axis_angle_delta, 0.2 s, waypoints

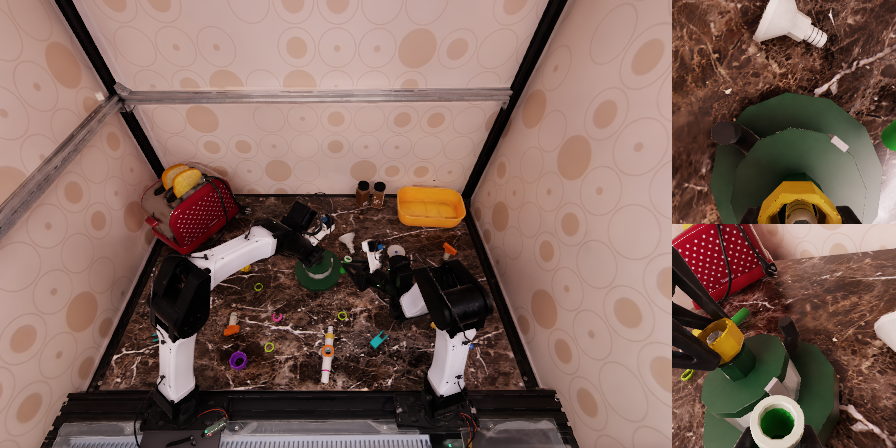R 376 -102 80, 61 77 -21, 65 -63 -42, 19. L 399 -2 104, 35 -36 -86, -73 -69 -1, 35. Camera -131 -52 878, 64 -1 -77, -1 -100 1

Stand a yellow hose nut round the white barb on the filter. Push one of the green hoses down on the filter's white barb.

right position: 0.0 0.0 0.0; rotation: -0.91 -0.09 0.41 0.1; gripper: 0.7
left position: -0.1 -0.1 -0.3; gripper: 2.4
